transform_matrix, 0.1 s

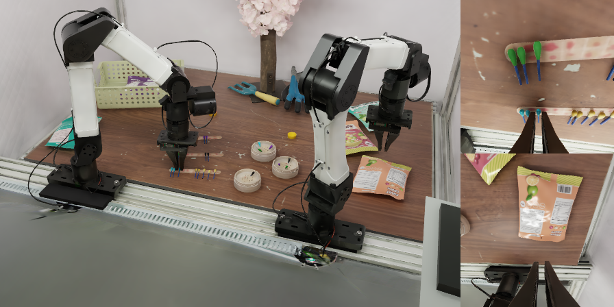R 204 -415 139, 4 1 -100, 1 -100 -1, 11. L 130 99 20, -9 -2 -100, 24 -97 -1, 9. Camera -916 -390 828, 79 26 -56, 31 -95 0
right matrix: 0.999 0.006 0.039 0.204 0.006 -1.000 0.005 -0.415 0.039 -0.005 -0.999 0.139; gripper: 0.011
left matrix: 0.968 0.236 -0.089 0.130 0.235 -0.972 -0.016 0.099 -0.090 -0.005 -0.996 0.020; gripper: 0.009

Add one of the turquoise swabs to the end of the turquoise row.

right matrix: 0.999 0.006 0.040 0.204 0.006 -1.000 0.005 -0.415 0.040 -0.005 -0.999 0.139
left matrix: 0.968 0.234 -0.086 0.130 0.232 -0.972 -0.030 0.098 -0.091 0.009 -0.996 0.023; gripper: 0.019
